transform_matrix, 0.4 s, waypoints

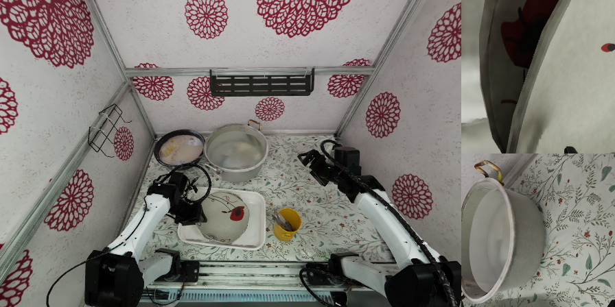R 347 -225 233, 74 34 -58, -26 -66 -71, 94. L 158 202 116, -3 -48 -88, 5 -88 47, 29. Camera -122 61 857, 64 3 -76, 2 -100 -2
right matrix: 0.626 -0.255 0.737 0.347 -0.669 -0.661 0.339 -0.225 0.401 -0.706 -0.584 0.233; gripper: 0.094
left matrix: 0.999 0.047 -0.026 0.158 0.029 -0.879 -0.476 0.202 -0.045 0.474 -0.879 0.116; gripper: 0.029

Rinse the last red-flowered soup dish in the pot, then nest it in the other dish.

right matrix: 0.630 -0.255 0.733 0.347 -0.667 -0.662 0.343 -0.225 0.398 -0.705 -0.587 0.233
left matrix: 0.993 0.109 0.040 0.161 0.116 -0.904 -0.412 0.267 -0.009 0.414 -0.910 0.136; gripper: 0.081
